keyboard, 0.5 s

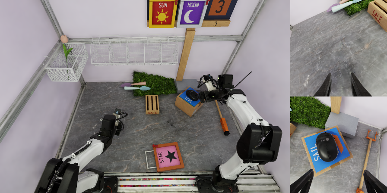R 372 681 575, -11 75 65, 95 -11 29, 91. L -184 782 440, 2 62 79, 94 26 -23, 34. Camera 877, 0 77 63, 100 0 0

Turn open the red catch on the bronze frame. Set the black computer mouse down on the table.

R> a28 w54 k8 q9 L> d41 f2 s21 k7 e10 j5 x1
